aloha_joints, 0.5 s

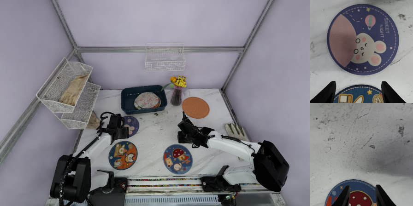R joints 42 77 43 -29 10 38, 246 -115 86, 44 17 -88, 8 -99 -15, 39. L joints -10 72 36 -26 -3 -12, 286 261 72, 48 -3 -88, 3 -100 6, 66. Camera -131 58 877, 64 -1 -77, -2 -100 0
[-0.174, 1.261, 0.628, -0.445, -0.061, -0.205, 0.71, 0.733, 1.343, 0.757, -0.512, 0.170, 0.662, 0.42]

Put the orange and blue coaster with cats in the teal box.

[-0.001, 1.129, 0.542, -0.542, 0.118, -0.045, 0.65, 0.944, 1.500, 0.896, -0.502, 0.264, 0.889, 0.41]
